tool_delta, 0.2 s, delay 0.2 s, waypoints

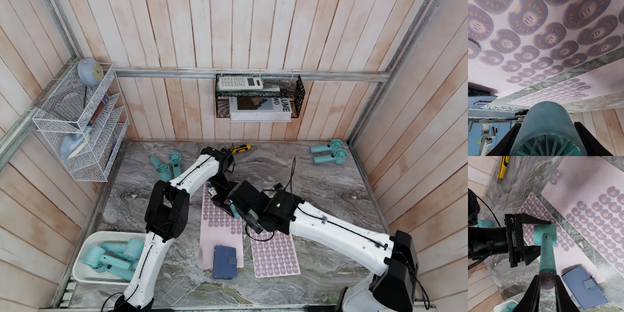R 62 699 366, -14 84 53, 66 48 -58, 19. L 31 820 435, 49 79 -38, 65 -4 76, 53. Camera 896, 2 76 64, 100 -3 0

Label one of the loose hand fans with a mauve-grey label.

R497500504499499499497 L499501499500500501459
